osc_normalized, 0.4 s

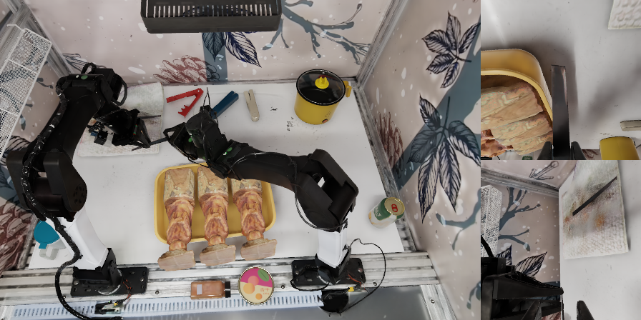R 360 129 197, 58 73 -36, -3 -43 -90, 24. L 355 207 170, -2 -40 -92, 100 -3 -1, 12. Camera -129 -45 883, 50 -3 -86, -4 -100 1

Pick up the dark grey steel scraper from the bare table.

[0.001, -0.005, -0.010, 0.004, 0.001, 0.006, 0.65, 0.000, 0.000, 0.000, 0.000, 0.000, 0.000, 1.00]
